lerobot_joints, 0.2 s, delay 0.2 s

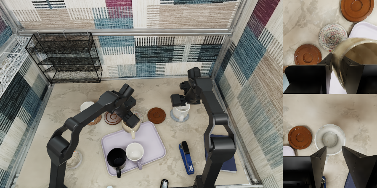R joints -1 107 95 -61 -2 -6, 421 -305 143, 30 3 -95, 10 -99 0, 34. L joints -37 121 105 -56 -1 11, 383 16 98, 25 -18 -95, -73 -68 -6, 9. Camera -101 -60 883, 63 -1 -78, -4 -100 -2
{"right_j1.pos": -1.1, "right_j2.pos": 107.2, "right_j3.pos": 95.5, "right_j4.pos": -60.8, "right_j5.pos": -2.0, "right_j6.pos": -6.4, "right_grip.pos": 39, "left_j1.pos": -37.1, "left_j2.pos": 120.6, "left_j3.pos": 104.7, "left_j4.pos": -56.2, "left_j5.pos": -0.6, "left_j6.pos": 10.5, "left_grip.pos": 10}

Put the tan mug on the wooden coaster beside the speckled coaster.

{"right_j1.pos": 12.9, "right_j2.pos": 93.8, "right_j3.pos": 81.8, "right_j4.pos": -61.7, "right_j5.pos": -4.6, "right_j6.pos": -10.9, "right_grip.pos": 39, "left_j1.pos": -22.5, "left_j2.pos": 119.1, "left_j3.pos": 102.3, "left_j4.pos": -55.3, "left_j5.pos": 4.0, "left_j6.pos": 25.3, "left_grip.pos": 0}
